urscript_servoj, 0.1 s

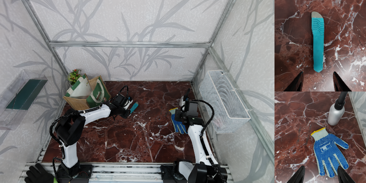R joints -8 64 47 -33 0 -1, 310 -347 165, 63 -8 -77, -13 -99 0, 58. L joints -36 112 74 -22 0 -1, 378 22 65, 40 -31 -86, -59 -81 2, 51. Camera -120 -62 929, 63 0 -78, 1 -100 0
servoj([-0.1333, 1.1214, 0.8164, -0.5743, -0.0070, -0.0102]) # right
rq_move(100) # right
servoj([-0.6370, 1.9508, 1.2990, -0.3778, -0.0015, -0.0144]) # left
rq_move(120) # left

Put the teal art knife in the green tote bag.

rq_move(101) # right
servoj([-0.6403, 1.9774, 1.3007, -0.3349, -0.0153, -0.0176]) # left
rq_move(119) # left
